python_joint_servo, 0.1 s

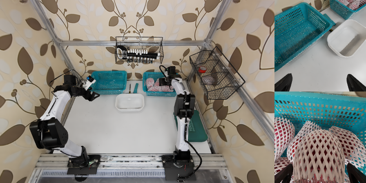R joints 0 136 123 -41 -2 -3, 601 -294 112, 58 5 -81, 7 -100 -1, 94. L joints 8 91 82 -49 35 39, 404 270 230, 53 -50 -69, -67 -74 2, 94. Camera -126 -47 890, 63 1 -78, 0 -100 -1
right.servo_j([0.000, 2.365, 2.144, -0.722, -0.039, -0.048])
right.gripper.move(0.094)
left.servo_j([0.137, 1.591, 1.435, -0.850, 0.609, 0.685])
left.gripper.move(0.094)

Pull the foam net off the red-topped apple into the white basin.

right.servo_j([0.002, 2.371, 2.159, -0.740, -0.031, -0.051])
right.gripper.move(0.085)
